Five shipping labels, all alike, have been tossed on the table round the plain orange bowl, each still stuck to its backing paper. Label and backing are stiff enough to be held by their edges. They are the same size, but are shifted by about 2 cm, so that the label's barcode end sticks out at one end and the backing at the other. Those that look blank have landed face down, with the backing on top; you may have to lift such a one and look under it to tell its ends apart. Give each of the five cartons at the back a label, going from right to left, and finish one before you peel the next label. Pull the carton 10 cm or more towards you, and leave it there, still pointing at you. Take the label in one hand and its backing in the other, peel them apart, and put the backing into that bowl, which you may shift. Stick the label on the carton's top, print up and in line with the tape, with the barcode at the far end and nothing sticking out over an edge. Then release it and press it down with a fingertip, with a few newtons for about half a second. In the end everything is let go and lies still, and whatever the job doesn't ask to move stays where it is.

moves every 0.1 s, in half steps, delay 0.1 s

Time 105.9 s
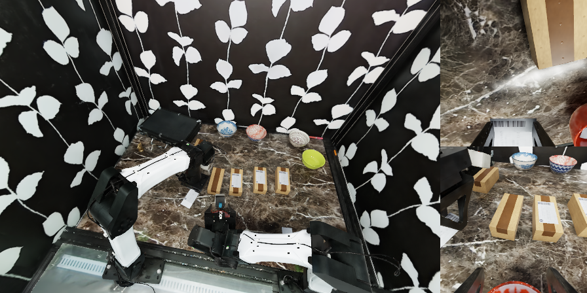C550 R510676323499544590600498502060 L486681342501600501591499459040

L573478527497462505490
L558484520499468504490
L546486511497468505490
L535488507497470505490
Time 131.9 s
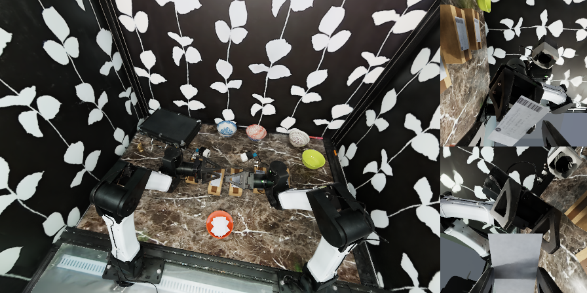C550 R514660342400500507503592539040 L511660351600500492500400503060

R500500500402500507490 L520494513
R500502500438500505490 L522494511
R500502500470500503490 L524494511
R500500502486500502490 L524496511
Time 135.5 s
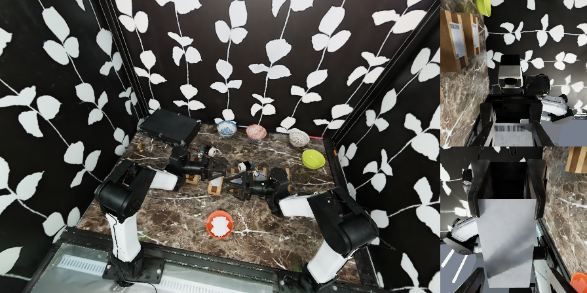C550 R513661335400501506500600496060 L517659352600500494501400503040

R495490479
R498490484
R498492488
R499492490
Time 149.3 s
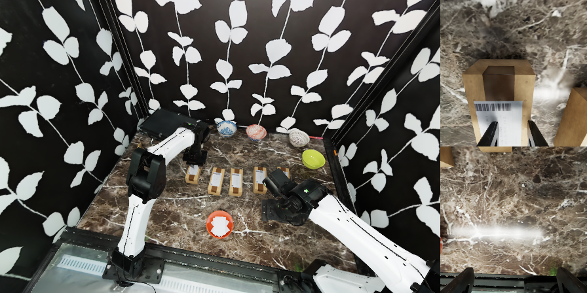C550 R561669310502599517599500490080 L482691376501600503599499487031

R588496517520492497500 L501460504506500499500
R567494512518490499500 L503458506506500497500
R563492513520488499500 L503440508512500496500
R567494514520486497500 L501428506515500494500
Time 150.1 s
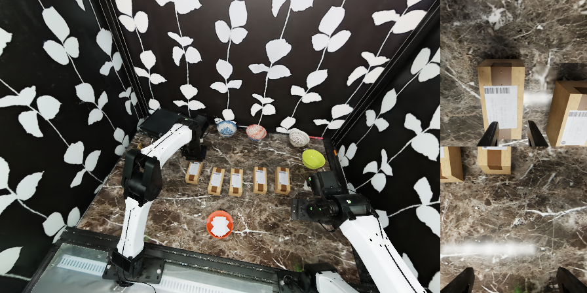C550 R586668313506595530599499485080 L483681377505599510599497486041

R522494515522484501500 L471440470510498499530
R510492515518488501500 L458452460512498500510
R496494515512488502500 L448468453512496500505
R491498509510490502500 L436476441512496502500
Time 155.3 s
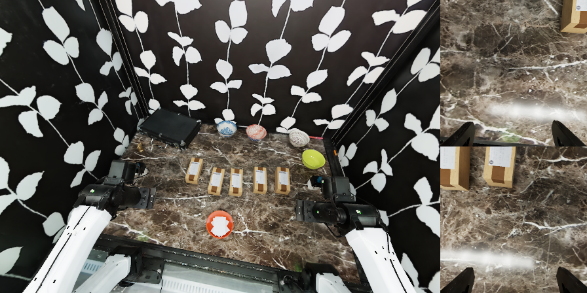C550 R589668315502592540600501493080 L439667326503591542600500494080

hold
hold
hold
hold
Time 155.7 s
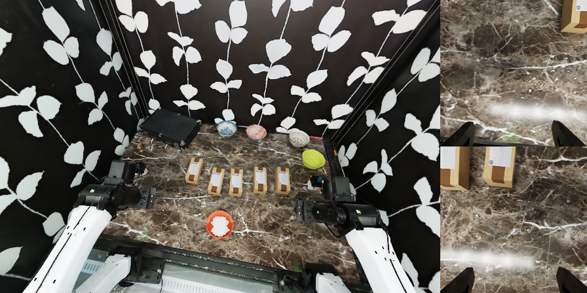C550 R589668315502592540600501493080 L439667326503591542600500494080

done
